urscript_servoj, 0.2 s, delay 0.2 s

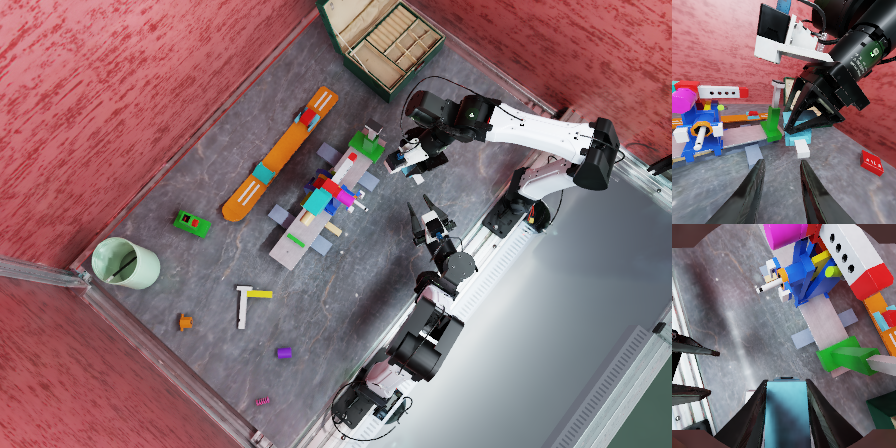R joints 19 78 66 -56 -23 -47, 265 -142 167, 20 48 -86, 94 -33 3, 35. L joints -84 111 41 72 -60 -9, 186 -93 157, 91 -41 2, -41 -89 18, 34. Camera 149 255 1323, 13 -16 -98, -77 -64 0
servoj([0.3364, 1.3651, 1.1538, -0.9729, -0.4083, -0.8273]) # right
rq_move(155) # right
servoj([-1.4579, 1.9387, 0.7116, 1.2613, -1.0416, -0.1570]) # left
rq_move(160) # left

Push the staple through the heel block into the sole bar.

servoj([0.3327, 1.3609, 1.1485, -0.9505, -0.4175, -0.8271]) # right
rq_move(255) # right
servoj([-1.4888, 2.0735, 0.8481, 1.2866, -1.1397, -0.1704]) # left
rq_move(158) # left
